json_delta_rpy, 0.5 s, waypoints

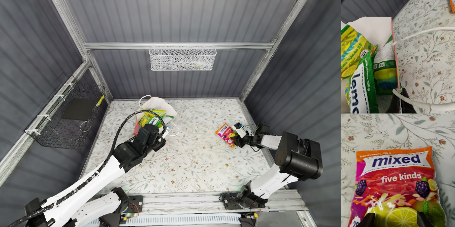R 359 -371 21, 58 42 -69, 58 -82 -1, 44. L 279 107 235, 74 -34 -58, -63 -63 -45, 2. Camera -51 62 797, 63 -1 -78, -3 -100 0

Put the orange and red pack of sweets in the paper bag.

{"right": {"position": {"x": -0.3, "y": 0.3, "z": 17.7}, "rotation": {"roll": 0.0, "pitch": -0.1, "yaw": 0.0}, "grip": 0.43}, "left": {"position": {"x": 0.9, "y": 1.6, "z": -1.2}, "rotation": {"roll": 1.4, "pitch": -1.2, "yaw": 0.5}, "grip": 0.00}}
